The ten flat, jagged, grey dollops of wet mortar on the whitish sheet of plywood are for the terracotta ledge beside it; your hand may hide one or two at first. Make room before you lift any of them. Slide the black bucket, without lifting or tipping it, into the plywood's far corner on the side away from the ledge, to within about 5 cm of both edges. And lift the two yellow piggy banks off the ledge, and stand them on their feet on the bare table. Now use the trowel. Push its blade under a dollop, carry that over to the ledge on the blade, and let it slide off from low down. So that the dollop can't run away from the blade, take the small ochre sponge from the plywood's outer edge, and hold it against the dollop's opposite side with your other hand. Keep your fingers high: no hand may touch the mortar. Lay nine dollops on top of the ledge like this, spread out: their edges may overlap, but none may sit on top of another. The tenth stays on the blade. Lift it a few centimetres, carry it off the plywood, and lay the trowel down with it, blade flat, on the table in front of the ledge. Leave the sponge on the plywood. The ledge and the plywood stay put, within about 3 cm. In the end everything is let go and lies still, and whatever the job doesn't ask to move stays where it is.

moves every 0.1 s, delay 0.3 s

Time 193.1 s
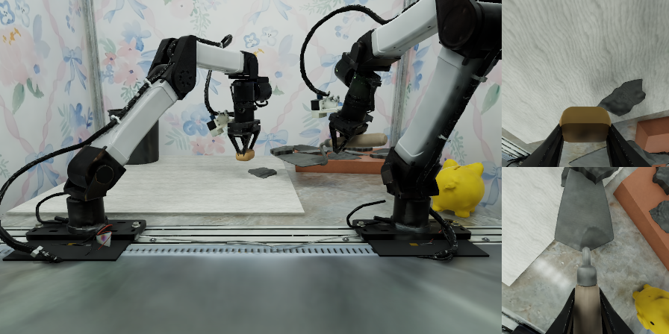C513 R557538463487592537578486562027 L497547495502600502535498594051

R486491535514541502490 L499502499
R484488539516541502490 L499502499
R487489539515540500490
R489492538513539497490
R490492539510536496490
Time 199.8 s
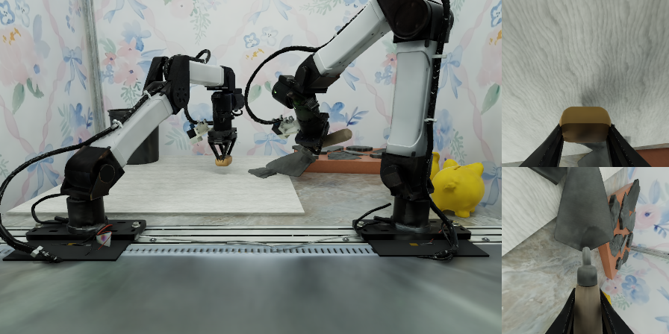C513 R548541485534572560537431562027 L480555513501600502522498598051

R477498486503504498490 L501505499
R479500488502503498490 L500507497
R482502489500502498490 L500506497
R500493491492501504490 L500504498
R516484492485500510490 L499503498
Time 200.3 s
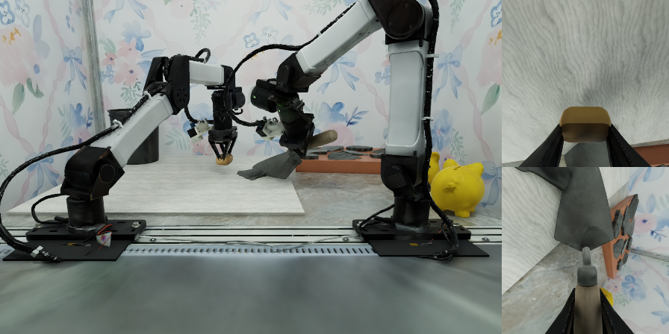C513 R537541478534572561535430562027 L480555513501600502522497597051

R534476488477499519490
R545469484472498525490
R545483472470497526490
R538501459467495526490
R525514456469493524490
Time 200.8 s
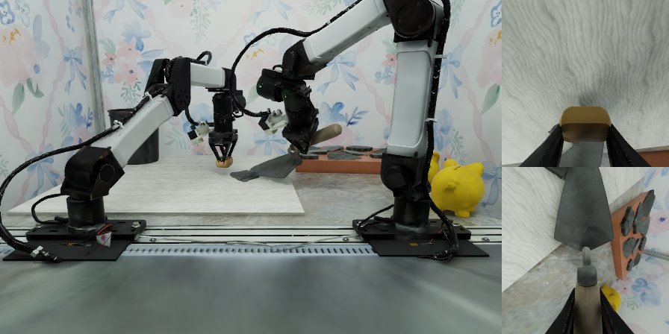C513 R545535474522586546546449573027 L480556513500600501523499597051

R517520457471492523490
R509513473480494518490
R502504489490495514490
R495499498496496510490 L500498501
R493498501498497508490 L500497501
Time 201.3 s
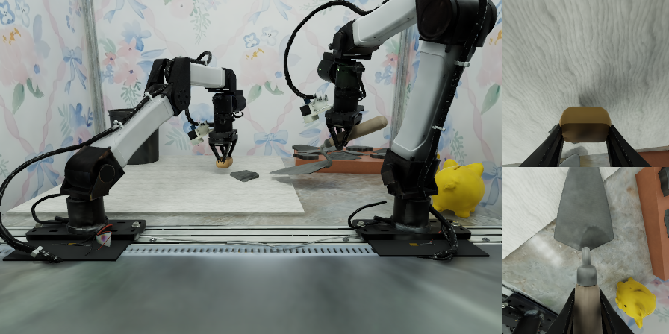C513 R562536461499599515557489582027 L480556513500600501523499597051

R493499501499498506490 L500497501
R494499501499499505490 L500497501
R495499501499500505490 L500497501
R495499501499501505490 L501497501
R496499501499501504490 L500497501
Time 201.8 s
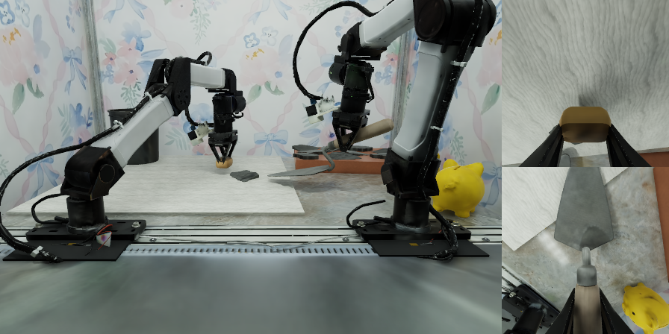C513 R562536461493599512554493584027 L480557512500600500523500597051

R497499501 L500497501
R498499502 L500497501
R499499502 L500497501
R500499502 L500497501
L500498501
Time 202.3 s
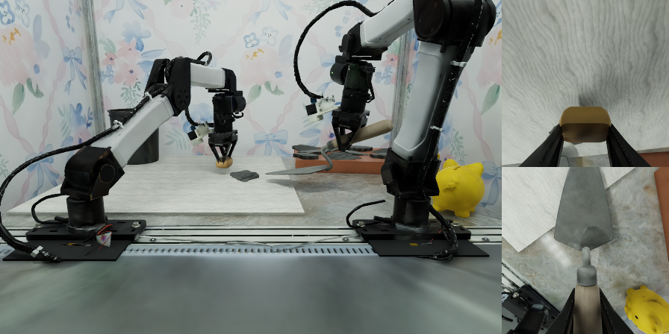C513 R560536461489599511554496584027 L480557512500600500523500597051

L500498501
L501498501
L501498501
L500498501
L500498501
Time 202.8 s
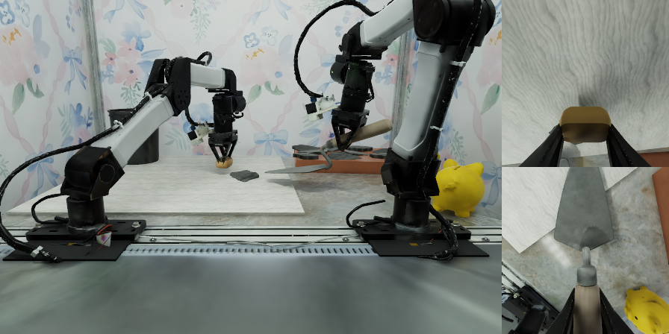C513 R560536461489599511554496584027 L480557512500600500523500597051

L500498501
L501498501
L501498501
L500498501
L500498501
L500498501
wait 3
R495506503 L500504501501500499490
R489513507501500499490 L500510502502499499490
R488517507500500498490 L498517499
R489519506 L497522498
R495516502 L497522498499499500490
R499512500 L498519499
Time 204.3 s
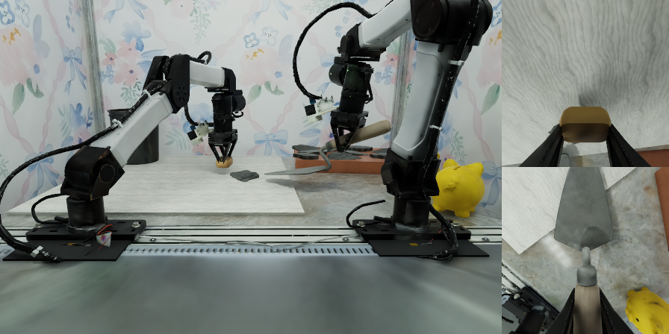C513 R558538462489599511554497584027 L480557512501600502523498597051

R500508499 L498513501
R500507499 L497511499
R500507498 L504506495
R500507498 L511504491499499500490
R499510499 L510506489
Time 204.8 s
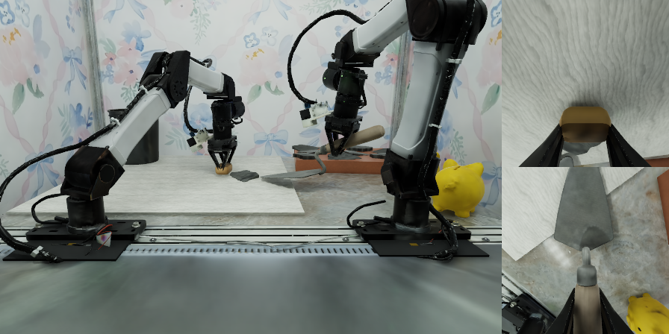C513 R557540464489599511555496584027 L480561512501600502523497597051

R498512501 L508508488
R494505508502500500490 L505509490498498501490
R490499514503500500490 L502510494497498501490
R486497515 L501509495497498501490
R483496516 L501509495497498501490
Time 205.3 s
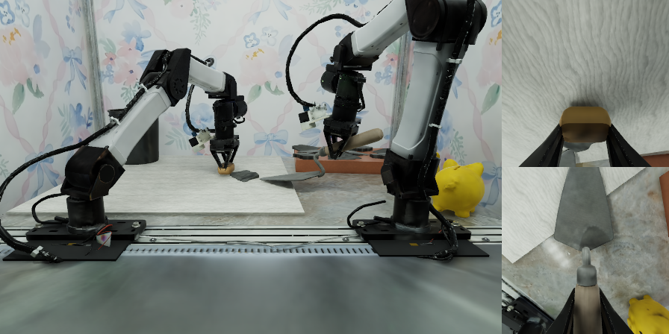C513 R556542464490599513555495584027 L482561510502600503523496597051

R482496516 L502509495498498501490
R482497516 L503509494
R482495512499501500490 L505509493
R482494509498501499490 L505509492
R479487511 L506509492
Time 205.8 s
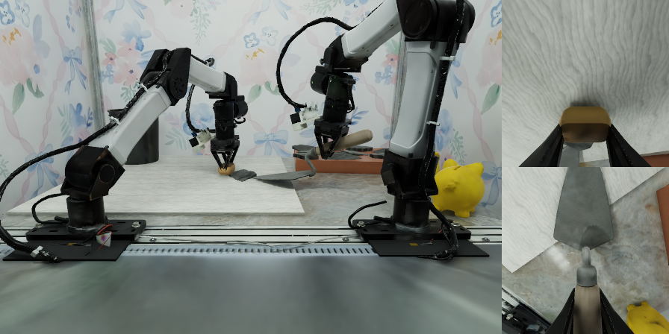C513 R550543468491599512554495584027 L482561510502600503521496598051

R477483514 L505509492
R474484518 L506508490497500501490
R471488521 L506508489497500501490
R468491523503501503490 L506501489497500501490
R466492525504501504490 L506494488496500501490
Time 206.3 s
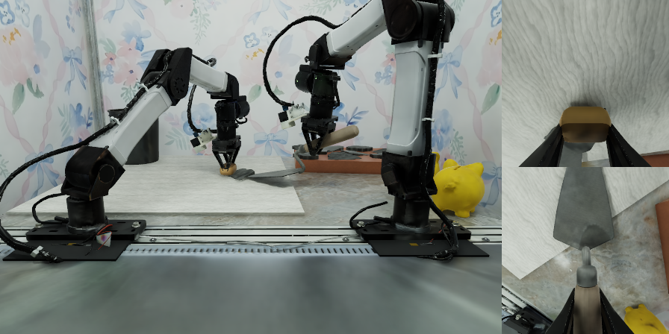C513 R543540472494599509554496584027 L484561509502600504521496598051

R468492524504501504490 L505493488496501501490
R470492523504501504490 L505494490496501501490
R478491518504501503490 L502500489495500501490
R483491514503501503490 L499502490495500501490
R488485511504500504490 L490501495495500501490
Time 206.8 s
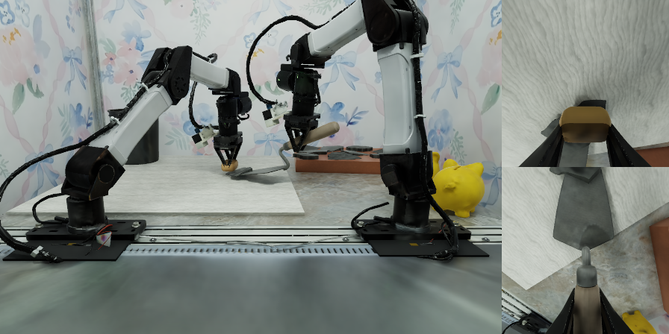C513 R532540480494599509554496584027 L485557509501600505522495597051

R491480510504500504490 L481497501496501501490
R496476507507499509490 L475494505496501501490
R499473505510498514490 L469493509496501502490
R504483499509499513490 L468493509495501502490
R507490495507500510490 L470497508494502502490
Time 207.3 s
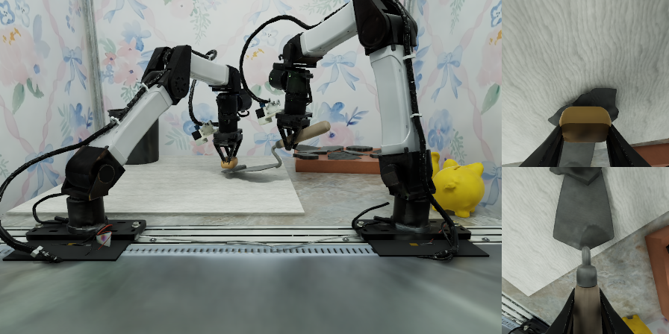C513 R529539482493599510554496584027 L483554509501600504522496597051

R502491501507500508490 L480503504495502501490
R497491505506499507490 L488509501495501501490
R494488508506499507490 L495515495494501501490
R493485510507499507490 L499515495494501501490
R494485509506499507490 L500517495494502501490
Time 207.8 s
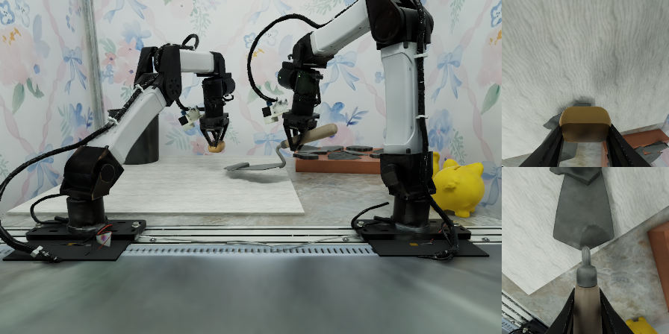C513 R533540478488599511555497584027 L473544517503600510520490598051

R495485508506499506490 L500517495494502501490
R496486506505499505490 L500520495494502501490
R496489505504499504490 L500520495494501501490
R497493503503499503490 L500519496494501501490
R498497502 L499517496495501501490
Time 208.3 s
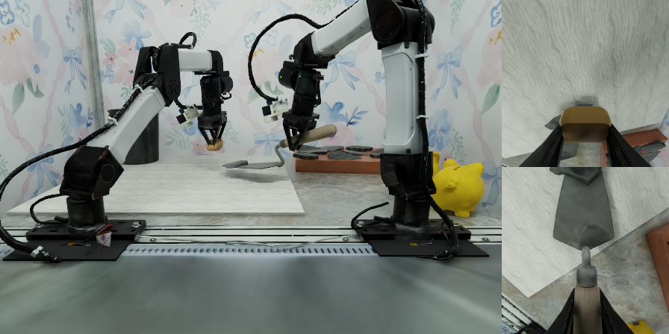C513 R532538479485598515555496583027 L473543517503599510520490597051

L499510497497500501490
hold
L500496500
L500496500
L500497500
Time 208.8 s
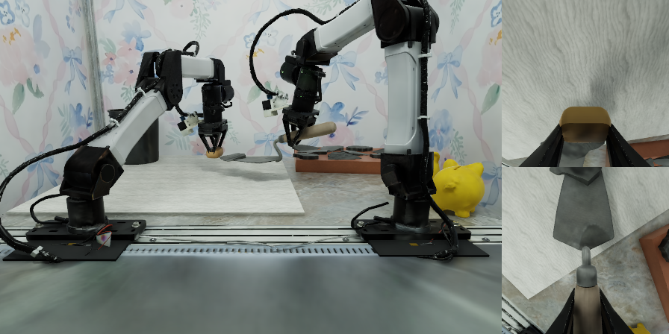C513 R531536480482597517554496584027 L473549516502600504521496598051

L500497500
L500497500
L500495501
L500495502
L500494502
L500494502
L500495502
